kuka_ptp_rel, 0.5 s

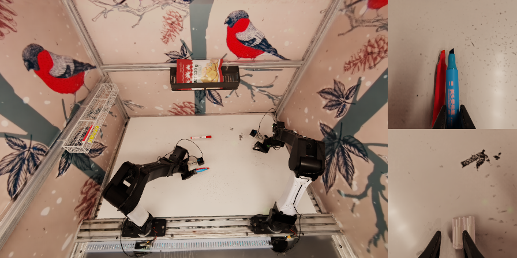R joints -14 117 78 -36 -27 -65, 427 -332 27, 30 39 -87, 81 -58 2, 28. L joints -30 94 43 -8 26 42, 265 62 40, 16 -60 -78, -98 -20 -5, 14. Camera -116 63 881, 64 0 -77, -2 -100 -1

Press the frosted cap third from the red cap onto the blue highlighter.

R: PTP_REL {A1 0.06, A2 0.05, A3 -0.10, A4 0.15, A5 0.29, A6 0.00}
R: GRIP(28.0)
L: PTP_REL {A1 0.07, A2 -0.01, A3 -0.14, A4 0.33, A5 0.02, A6 0.08}
L: GRIP(0.0)
